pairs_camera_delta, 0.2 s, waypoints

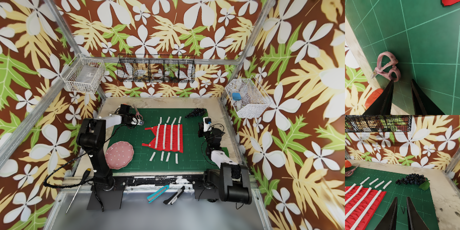R 198 61 864, -26 -63 73, 97 -19 18, 20. L -317 48 1022, 12 12 98, -23 97 -9, 32. Camera 880, 2 -60 -80

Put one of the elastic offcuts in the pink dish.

R: position x=+0 y=+0 z=+0 grip=-1 | L: position x=+0 y=+5 z=-8 rotation rx=-1.6 ry=-0.8 rz=-0.1 grip=+1
